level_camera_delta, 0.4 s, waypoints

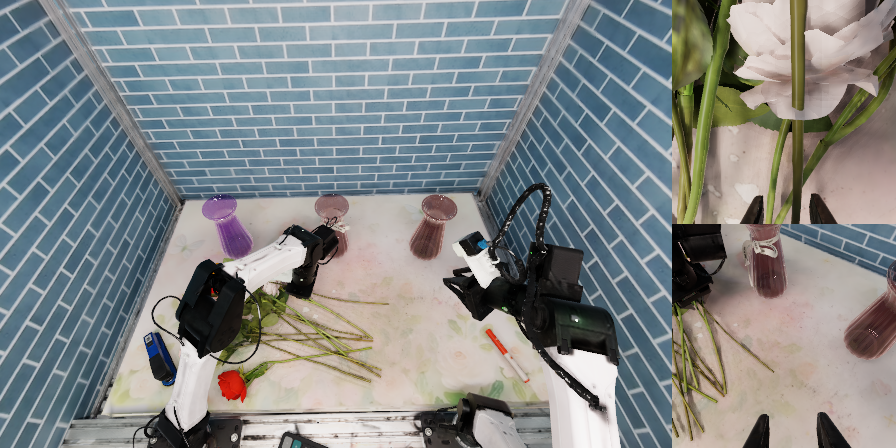R 232 555 302, -46 61 64, 81 -1 59, 27. L -118 798 398, -18 98 3, 21 1 98, 27. Camera 846, -1 78 63, 100 2 0

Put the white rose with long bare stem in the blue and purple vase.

R500500500500500500499 L500496504502502499473
